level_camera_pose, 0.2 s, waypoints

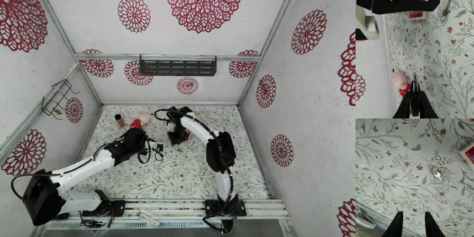R -9 745 439, -19 98 -9, 87 21 45, 30. L -151 706 434, 32 67 68, -9 73 -68, 12. Camera 878, 1 76 65, 100 -1 0
R498686360481598491587521545030 L462676359532567568491573432012

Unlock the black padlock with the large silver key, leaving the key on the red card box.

R500692363488599497574511566028 L462676358535577553506555417000
